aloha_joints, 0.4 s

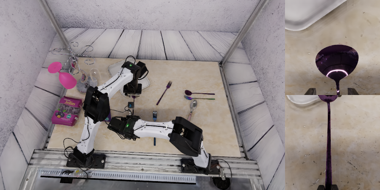R joints 73 117 81 -37 43 64, 238 72 81, 72 -1 -70, 0 -100 2, 7. L joints -32 131 119 -81 0 -31, 370 79 98, -3 3 -100, -1 -100 -2, 31. Camera -114 -2 927, 51 2 -86, 5 -100 0
[-0.559, 2.280, 2.082, -1.407, 0.002, -0.544, 0.33, 1.268, 2.044, 1.417, -0.653, 0.747, 1.123, 0.08]

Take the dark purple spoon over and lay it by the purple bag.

[-0.574, 2.220, 2.027, -1.393, 0.005, -0.572, 0.34, 1.267, 2.050, 1.419, -0.658, 0.744, 1.128, 0.00]
